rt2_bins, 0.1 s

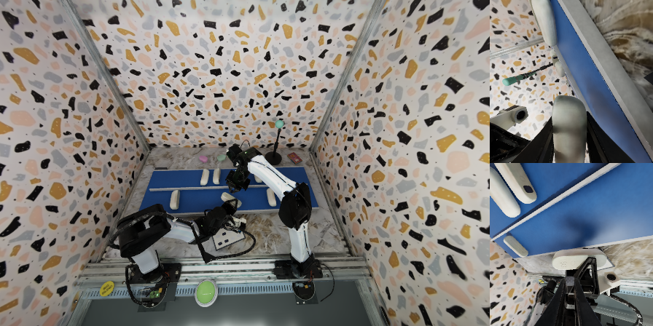R 300 -15 172, -7 34 -94, -38 -88 -29, 11. L 277 -21 92, 81 -49 -33, -10 44 -89, 36. Camera -139 -40 873, 66 -4 -75, -3 -100 3

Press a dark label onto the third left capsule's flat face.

0 128 128 128 128 128 128 238 128 128 128 129 128 129 203
